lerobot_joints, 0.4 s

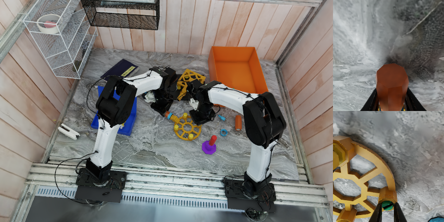R joints 36 112 77 -57 0 9, 282 -102 36, -2 -1 -100, 43 -90 0, 17. L joints -30 124 93 -59 11 -91, 336 69 25, -9 -15 -99, 87 -50 0, 30. Camera -186 33 894, 52 3 -85, 7 -100 1
{"right_j1.pos": 36.4, "right_j2.pos": 111.9, "right_j3.pos": 77.4, "right_j4.pos": -56.6, "right_j5.pos": 0.1, "right_j6.pos": 9.4, "right_grip.pos": 19, "left_j1.pos": -30.4, "left_j2.pos": 124.2, "left_j3.pos": 92.6, "left_j4.pos": -58.8, "left_j5.pos": 10.8, "left_j6.pos": -91.0, "left_grip.pos": 33}

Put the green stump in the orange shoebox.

{"right_j1.pos": 36.4, "right_j2.pos": 111.9, "right_j3.pos": 77.4, "right_j4.pos": -56.6, "right_j5.pos": 0.2, "right_j6.pos": 9.4, "right_grip.pos": 2, "left_j1.pos": -30.2, "left_j2.pos": 124.2, "left_j3.pos": 92.7, "left_j4.pos": -58.8, "left_j5.pos": 10.9, "left_j6.pos": -90.7, "left_grip.pos": 0}
